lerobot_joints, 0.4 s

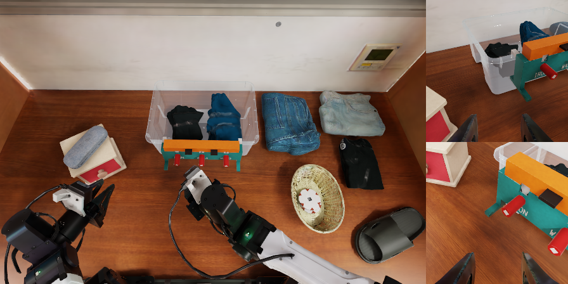R joints 51 73 40 5 9 0, 268 43 188, 66 57 -48, 68 -73 7, 32. L joints 40 37 25 -17 61 27, 249 265 219, 88 -39 -26, -41 -91 1, 32. Camera 60 -15 820, 47 -1 -88, 0 -100 1
{"right_j1.pos": 51.1, "right_j2.pos": 73.5, "right_j3.pos": 39.8, "right_j4.pos": 4.8, "right_j5.pos": 9.3, "right_j6.pos": -0.3, "right_grip.pos": 33, "left_j1.pos": 39.7, "left_j2.pos": 37.4, "left_j3.pos": 24.8, "left_j4.pos": -17.3, "left_j5.pos": 60.7, "left_j6.pos": 27.1, "left_grip.pos": 33}

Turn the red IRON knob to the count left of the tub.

{"right_j1.pos": 66.3, "right_j2.pos": 92.5, "right_j3.pos": 47.5, "right_j4.pos": 0.0, "right_j5.pos": 59.9, "right_j6.pos": 39.1, "right_grip.pos": 33, "left_j1.pos": 39.7, "left_j2.pos": 37.4, "left_j3.pos": 24.8, "left_j4.pos": -17.3, "left_j5.pos": 60.7, "left_j6.pos": 27.1, "left_grip.pos": 33}
